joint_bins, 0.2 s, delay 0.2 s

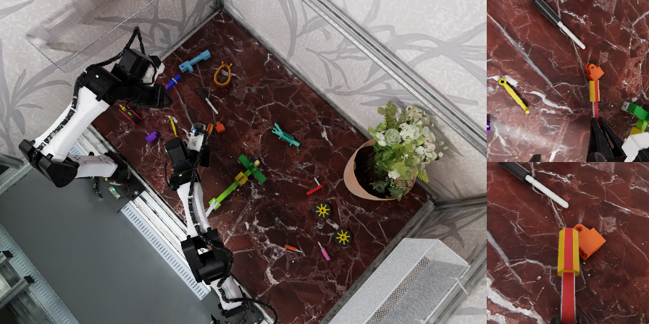R joints 66 124 90 -17 28 24, 292 162 80, 66 33 -68, 50 -86 7, 9. L joints 8 75 79 -71 14 -29, 284 304 232, 40 -18 -90, 49 -79 38, 32. Camera 179 -152 1166, 15 15 -98, 71 -70 0

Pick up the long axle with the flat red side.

116 111 119 119 106 111 0 125 131 132 126 134 140 88
